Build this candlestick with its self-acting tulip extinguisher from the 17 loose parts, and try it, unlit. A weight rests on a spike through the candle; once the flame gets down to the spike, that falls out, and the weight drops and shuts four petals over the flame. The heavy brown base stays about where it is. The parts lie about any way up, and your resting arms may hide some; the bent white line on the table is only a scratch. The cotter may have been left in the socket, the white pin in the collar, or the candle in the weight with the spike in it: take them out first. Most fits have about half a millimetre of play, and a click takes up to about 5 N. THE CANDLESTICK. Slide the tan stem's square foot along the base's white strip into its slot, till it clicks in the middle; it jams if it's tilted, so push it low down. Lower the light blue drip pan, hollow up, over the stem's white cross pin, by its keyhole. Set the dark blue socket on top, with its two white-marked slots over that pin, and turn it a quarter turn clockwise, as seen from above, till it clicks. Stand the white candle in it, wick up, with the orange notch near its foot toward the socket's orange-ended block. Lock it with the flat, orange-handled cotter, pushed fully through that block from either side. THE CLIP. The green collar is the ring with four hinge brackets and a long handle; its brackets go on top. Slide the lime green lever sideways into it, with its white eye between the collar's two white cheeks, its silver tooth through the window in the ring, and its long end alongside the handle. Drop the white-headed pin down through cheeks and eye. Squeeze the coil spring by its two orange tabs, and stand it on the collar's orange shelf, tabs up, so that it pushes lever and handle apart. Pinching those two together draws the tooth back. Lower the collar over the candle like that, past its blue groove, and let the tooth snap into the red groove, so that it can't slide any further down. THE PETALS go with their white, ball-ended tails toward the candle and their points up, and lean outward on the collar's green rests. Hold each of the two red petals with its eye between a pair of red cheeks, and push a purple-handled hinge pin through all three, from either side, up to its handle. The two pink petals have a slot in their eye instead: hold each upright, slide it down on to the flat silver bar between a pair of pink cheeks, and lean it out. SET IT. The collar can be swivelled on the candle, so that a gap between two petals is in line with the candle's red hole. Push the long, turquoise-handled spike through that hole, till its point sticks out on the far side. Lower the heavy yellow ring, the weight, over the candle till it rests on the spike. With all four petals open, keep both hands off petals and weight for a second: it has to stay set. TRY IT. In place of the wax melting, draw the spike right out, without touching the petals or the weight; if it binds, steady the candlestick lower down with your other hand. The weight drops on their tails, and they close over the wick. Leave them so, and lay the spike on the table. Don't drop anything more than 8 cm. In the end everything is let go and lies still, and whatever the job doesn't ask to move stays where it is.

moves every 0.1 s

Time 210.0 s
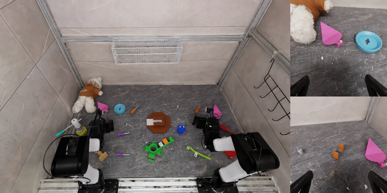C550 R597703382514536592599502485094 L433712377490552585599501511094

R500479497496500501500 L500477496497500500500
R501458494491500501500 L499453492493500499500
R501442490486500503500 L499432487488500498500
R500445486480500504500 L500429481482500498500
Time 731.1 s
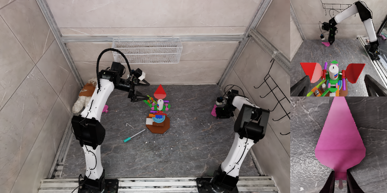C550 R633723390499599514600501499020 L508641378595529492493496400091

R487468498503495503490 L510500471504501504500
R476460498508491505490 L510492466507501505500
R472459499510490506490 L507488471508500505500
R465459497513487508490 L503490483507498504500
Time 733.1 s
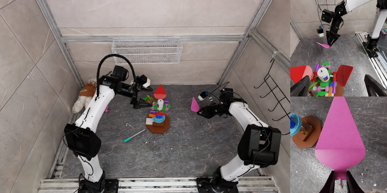C550 R586692381450579535580526555020 L512639368594535493492502400091

R463467496515487512490
R461464497516486512490
R460463496517485513490
R463465495516486512490
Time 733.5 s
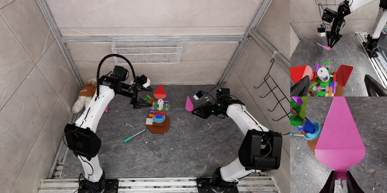C550 R574685378437569536568527568020 L512639368594535493492502400091

R461464494516486513490
R460462494517485513490
R463464494515486512490
R462462494516486513490
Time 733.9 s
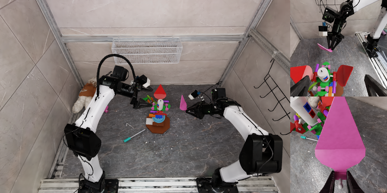C550 R563679376427560533557525578020 L512639368594535493492502400091

R462461493516486514490
R465463493515487513490
R463461492515487514490
R462460492515486514490
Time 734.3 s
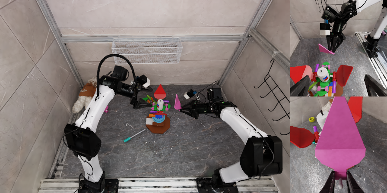C550 R552673374418550529544521587020 L512639368593535493492502400091

R465462491514487513490
R464460491515487514490
R464459490515487515490
R467461491514488514490
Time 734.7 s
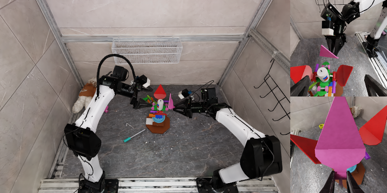C550 R540667372411539523531516594020 L512640368593535493492502400091

R468460491514487513490
R471461491514488513490
R473464491513489512490
R477467493511490511490
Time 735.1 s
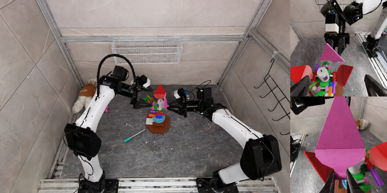C550 R531660370406529517520509598020 L512640368593535493492501400091

R481471494510491509490
R485476496508493508490
R487478497507493507490
R489479498507494507490
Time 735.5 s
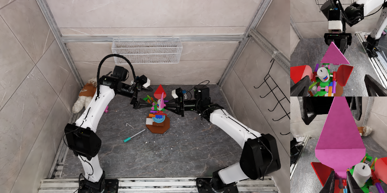C550 R527657368404524512514506599020 L512640368593535493492502400091

R490479498506495506490
R489478498507495506490
R489478497507495506490
R491479498506495506490
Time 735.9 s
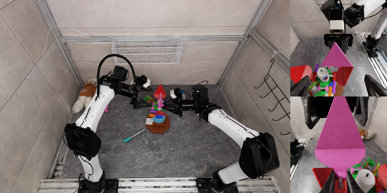C550 R524656367403521510511504599020 L512640368593535493492502400091

R494480499505496505490
R497482500505497505490
R498482500505497504490
R498483500505497504490
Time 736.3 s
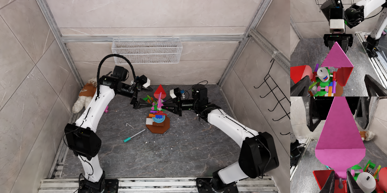C550 R524655367402520509510503599020 L512640368593535493492502400091

R498484499504497504490
R499486500504498503490
R499490500503499502490
R500495500
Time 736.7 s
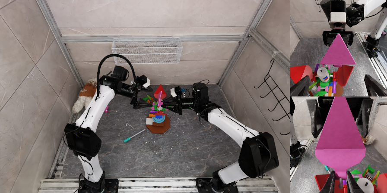C550 R523652367402517508508500600020 L512640368593535493492502400091

R500498500
hold
hold
hold
L509502499
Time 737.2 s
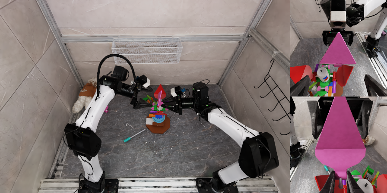C550 R523651367402516508508499600020 L512640368593535493492502400091

L516504499502500500500
L520505498
L516505499
L512502501502497501500
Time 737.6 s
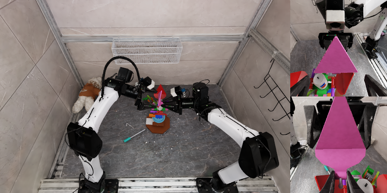C550 R523651367402516508508499600020 L517642367594533490489502401091

L509501502503496501500
L509502501502496501500
L507499500503497501500
L506495499504497501500
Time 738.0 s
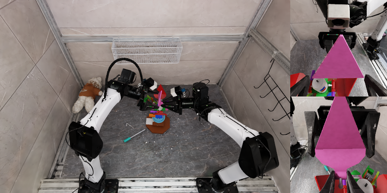C550 R523651367402516508508499600020 L520644368594533490489501401091

L506495499504497501500
L507497498503497501500
L507498498503497502500
L504498498503496502500
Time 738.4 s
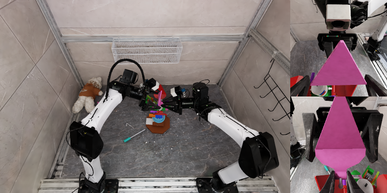C550 R523651367402516508508499600020 L522644367594533490489501401091

L501496499503496501500
L500496499503496501500
L499494499503497501500
L499493499503497501500
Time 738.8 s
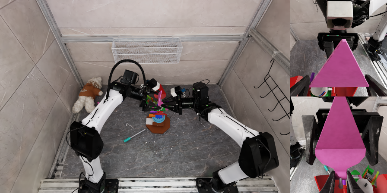C550 R523651368402516508508499600020 L523645368594534491490501400091

L499493498503497501500
L499493498503498501500
L499495498
hold
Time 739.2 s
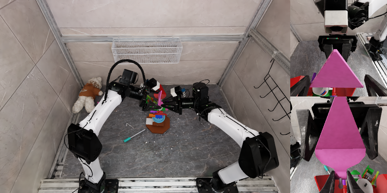C550 R523651368402516508508499600020 L522643367594534494492504400091

L500502501
L500502501
hold
hold
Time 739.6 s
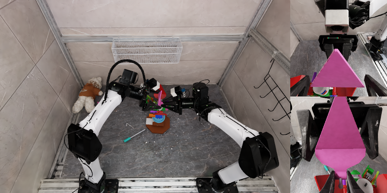C550 R523651368402516508508500600020 L522643367594535494492504400091

L501501500499500500469
L500501500499500500469
L500501500499500500484
L500501500500500500487
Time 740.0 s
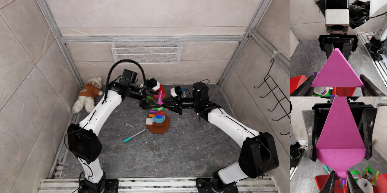C550 R523651367402516508508499600020 L522643367594535494492504400075

L501501500500500500487
L500501500499500500487
R500500500500500500516
R500500500500500500516
R500500500500500500513
